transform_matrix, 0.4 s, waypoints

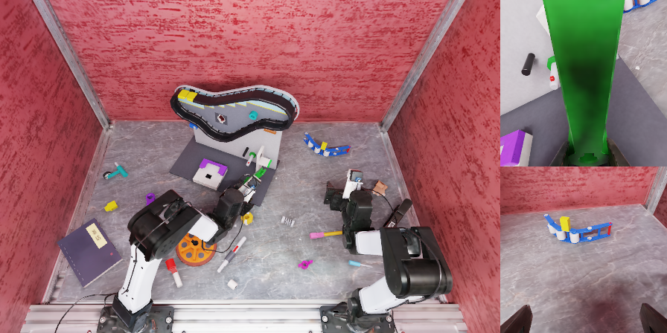R 388 -318 99, 93 -8 -35, -9 -100 -1, 91. L 411 8 48, 86 -35 -36, -48 -78 -41, 30. Camera -132 21 962, 57 -3 -82, -1 -100 3
right matrix: 0.351 -0.094 0.932 0.388 -0.041 -0.996 -0.085 -0.318 0.936 -0.009 -0.353 0.099; gripper: 0.091
left matrix: 0.143 -0.481 0.865 0.411 -0.526 -0.777 -0.345 0.008 0.838 -0.405 -0.364 0.048; gripper: 0.030

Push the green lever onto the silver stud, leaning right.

left matrix: 0.138 -0.393 0.909 0.428 -0.350 -0.878 -0.326 0.023 0.927 -0.273 -0.259 0.061; gripper: 0.000
